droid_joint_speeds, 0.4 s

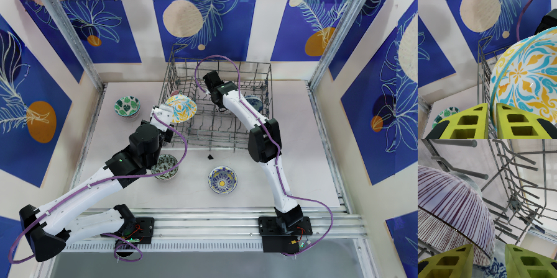R joints 29 140 133 -55 39 -35, 549 -123 140, 62 -38 -69, 55 -42 72, 25. L joints -48 58 53 -6 -41 13, 304 138 348, 98 -10 -15, -15 -93 -33, 4. Camera -160 -20 960, 51 1 -86, -1 -100 -1

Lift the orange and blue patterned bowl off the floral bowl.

[0.00, 0.00, 0.01, 0.00, 0.00, 0.00, 0.74, 0.00, 0.00, 0.00, 0.00, 0.00, 0.00, 1.00]
